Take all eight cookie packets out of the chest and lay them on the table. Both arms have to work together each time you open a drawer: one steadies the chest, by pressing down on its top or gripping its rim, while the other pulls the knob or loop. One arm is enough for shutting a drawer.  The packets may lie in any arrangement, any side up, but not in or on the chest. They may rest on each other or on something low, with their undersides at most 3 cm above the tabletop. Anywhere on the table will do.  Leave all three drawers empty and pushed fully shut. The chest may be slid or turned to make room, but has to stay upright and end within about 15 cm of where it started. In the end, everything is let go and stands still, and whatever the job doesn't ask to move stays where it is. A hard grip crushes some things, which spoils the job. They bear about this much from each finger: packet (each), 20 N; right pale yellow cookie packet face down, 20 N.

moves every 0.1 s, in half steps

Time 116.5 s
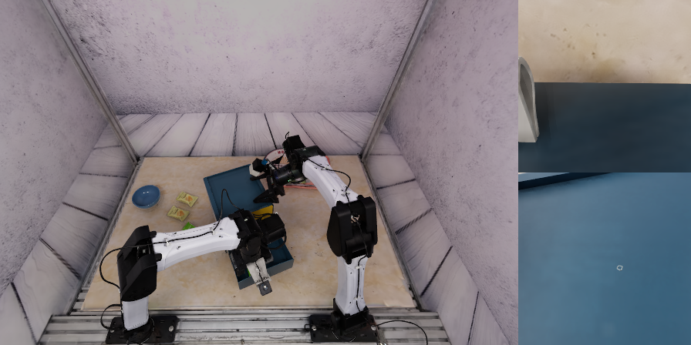C549 R494669376415552492488496599086 L495701322505600499408504462063

R531618497466512463500 L492526501495500509500
R531618497466510463500 L492522501497500508500
R531620497466512463500 L492518501496500506500
R531618497466512463500 L492518501496500506500
R531618497466512463500 L492518501496500506500
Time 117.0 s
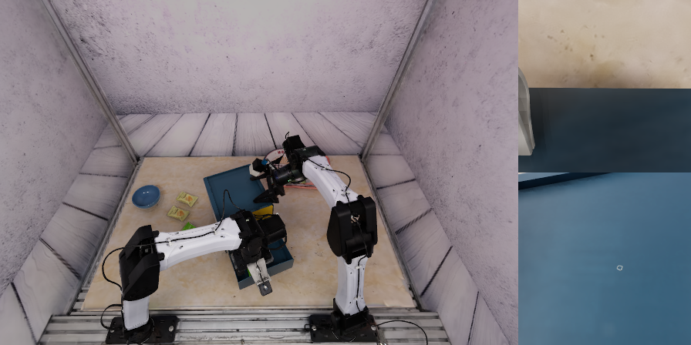C549 R494669376415552492488496599086 L495703322503600499408503462063

R531618497466512463500 L492516501496500506500
R531620497466512463500 L494512501
R531620497466510463500 L494506501
R531620497466510463500 L496500500
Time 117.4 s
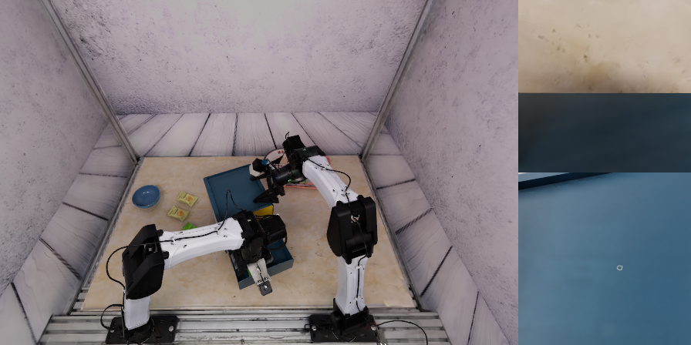C549 R494669376415552492488496599086 L494705322502600498408501461063

R531618497466512463500
R531618497466512463500
R531618497466512463500
R531620497466512463500
R531620497466512463500
R531620497466510463500 L499500498500500500495
